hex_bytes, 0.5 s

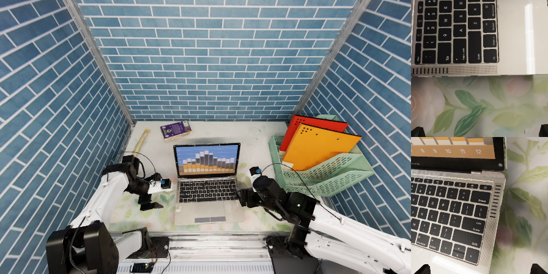R 180 669 244, -37 78 50, 93 28 25, 78. L -187 680 235, 55 84 3, 5 0 -100, 90. Camera 800, 1 77 64, 100 -1 0

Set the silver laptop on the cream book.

8017F97FE8187EB7F62D58048027F87FF7FF80907F
